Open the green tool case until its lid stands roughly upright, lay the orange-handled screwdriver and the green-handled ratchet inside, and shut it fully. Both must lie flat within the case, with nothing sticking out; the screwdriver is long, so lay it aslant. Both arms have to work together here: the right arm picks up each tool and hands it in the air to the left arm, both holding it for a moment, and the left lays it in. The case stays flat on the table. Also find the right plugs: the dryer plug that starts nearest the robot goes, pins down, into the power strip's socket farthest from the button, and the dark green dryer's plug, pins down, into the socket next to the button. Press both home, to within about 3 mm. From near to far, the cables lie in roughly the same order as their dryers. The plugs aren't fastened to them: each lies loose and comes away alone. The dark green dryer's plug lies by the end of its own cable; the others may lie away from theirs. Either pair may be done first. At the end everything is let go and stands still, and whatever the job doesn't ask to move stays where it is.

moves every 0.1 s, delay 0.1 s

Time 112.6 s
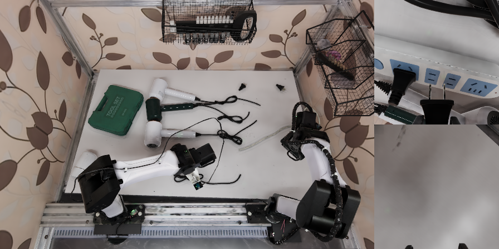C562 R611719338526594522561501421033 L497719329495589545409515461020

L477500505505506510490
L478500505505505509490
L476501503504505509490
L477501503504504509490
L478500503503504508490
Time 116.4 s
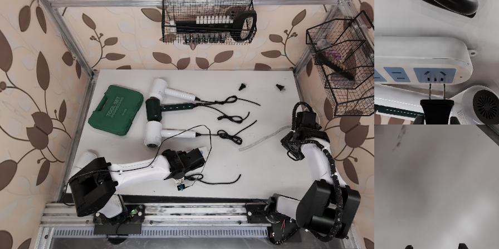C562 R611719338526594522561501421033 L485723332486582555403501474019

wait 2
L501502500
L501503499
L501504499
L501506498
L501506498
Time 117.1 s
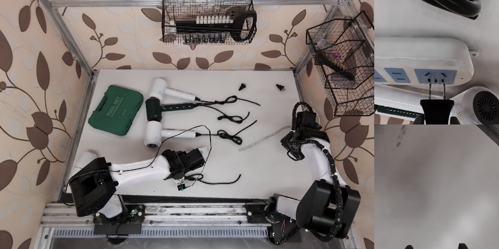C562 R611719338526594522561501421033 L485723332486582555404502473019

L501506498
L502506498
L503505498
L504506498
L504506499
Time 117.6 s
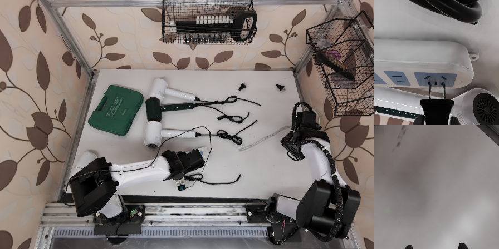C562 R611719338526594522561501421033 L485724332487582555404502473019

L502506499
L500505499
L500505499
L500505499
L500504499
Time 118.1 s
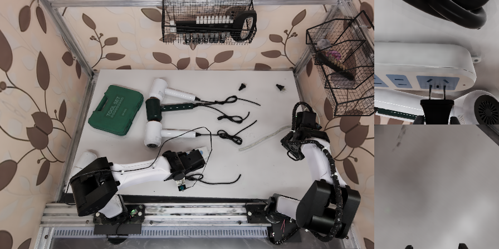C562 R611719338526594522561501421033 L486725332487582555404503473019

L500504499
L500504499
L500504499
L500504499
L500503499
L500502499
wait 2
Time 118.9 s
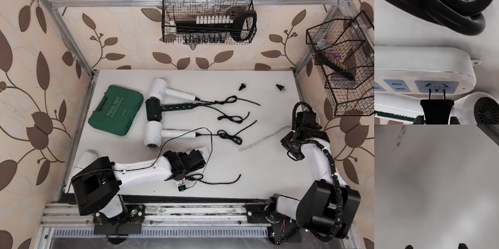C562 R611719338526594522561501421033 L485726332486582555404502473019

hold
L499505497499500501490
L498510496497500501490
L497515494496500502490
L495517492494500502490
L493520489493500502490
L492525485490500503490
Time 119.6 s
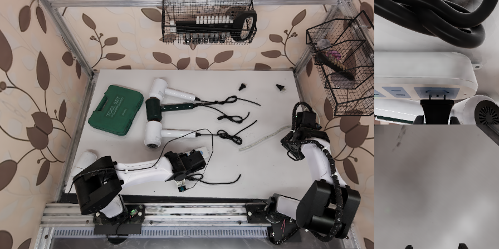C562 R611719338526594522561501421033 L486727332486583555403501474019

L490528482488500504490
L488531479485500505490
L487529478485500504490
L486531475483500505490
L486531475483500505490
L486531475483500505490
L490523483488500503490
L493515490493500502490
L496509495496499501490
L499502501500499499490
L498503501
L498503501
L498503500
L498503499
L498503499
L498503499
L498503499
L498503499
L498503499
L498503499
L498503499
L498503499
L498503499
L498503499499500500521
L498503499499500500521
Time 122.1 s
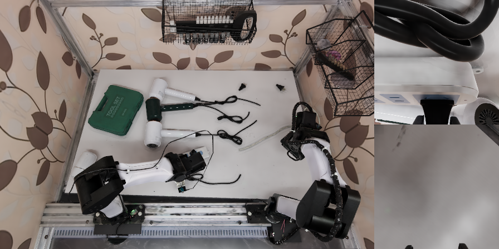C562 R611719338526594522561501421033 L486728331486582555403500474020

L498502499499500500518
L500498501
L501496503
L501496503
L502482500
L503469497
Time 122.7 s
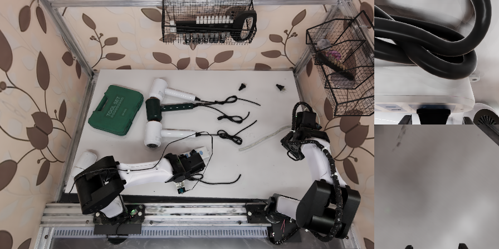C562 R611719338526594522561501421033 L485730330486584553403500475039

L503451495
L501438494
L497432493
L492430493
L489453493499499504500
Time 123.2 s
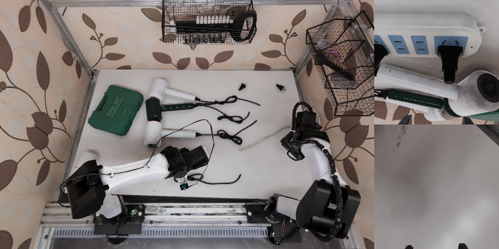C562 R611719338526594522561501421033 L489711331489583555403505474039

L488474493499499505500
L487493492499500506500
L491496494499500504500
L496495496
L497495497
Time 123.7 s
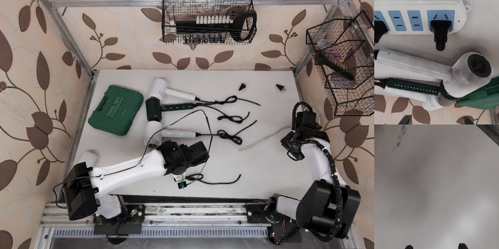C562 R611719338526594522561501421033 L486703330486584553404501474039

L499495498
L500495500
L501495501
L501495502
L501497501
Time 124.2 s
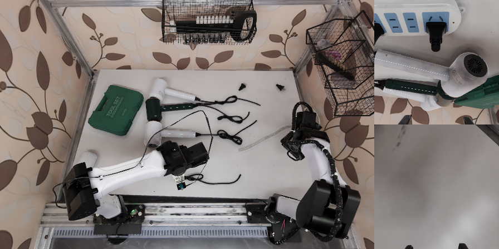C562 R611719338526594522561501421033 L486702329485584553404500474039

L500498501
hold
hold
hold
hold
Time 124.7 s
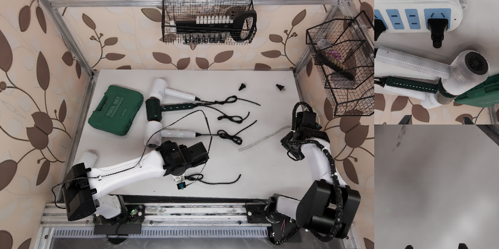C562 R611719338526594522561501421033 L486701329486583554404501474039

hold
hold
hold
hold
hold
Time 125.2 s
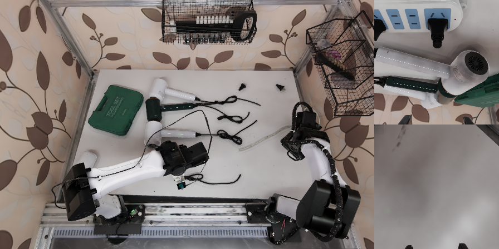C562 R611719338526594522561501421033 L486701329486583554404501474039

hold
hold
hold
hold
hold
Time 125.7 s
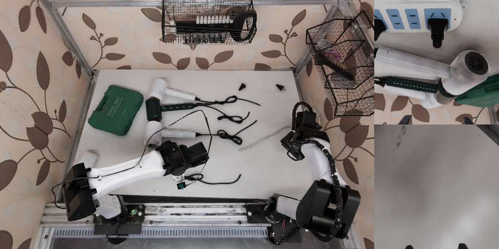C562 R611719338526594522561501421033 L486701329486583554404501474039

done
